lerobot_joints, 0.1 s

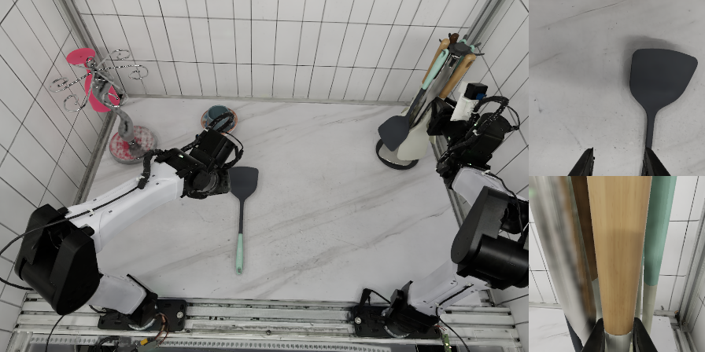R joints -22 95 56 38 -29 2, 487 -417 272, 99 11 -2, 11 -99 -4, 17. L joints -33 83 61 -44 -13 -41, 302 155 132, 45 -3 -89, 15 -98 11, 35. Camera -126 30 850, 54 -1 -84, 2 -100 2
{"right_j1.pos": -22.2, "right_j2.pos": 95.4, "right_j3.pos": 56.3, "right_j4.pos": 38.1, "right_j5.pos": -28.8, "right_j6.pos": 2.1, "right_grip.pos": 18, "left_j1.pos": -33.3, "left_j2.pos": 82.9, "left_j3.pos": 61.2, "left_j4.pos": -44.3, "left_j5.pos": -12.5, "left_j6.pos": -40.6, "left_grip.pos": 38}

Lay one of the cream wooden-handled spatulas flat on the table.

{"right_j1.pos": -24.6, "right_j2.pos": 96.8, "right_j3.pos": 58.6, "right_j4.pos": 37.4, "right_j5.pos": -38.9, "right_j6.pos": 3.0, "right_grip.pos": 0, "left_j1.pos": -33.3, "left_j2.pos": 82.9, "left_j3.pos": 61.2, "left_j4.pos": -44.4, "left_j5.pos": -12.5, "left_j6.pos": -40.6, "left_grip.pos": 39}
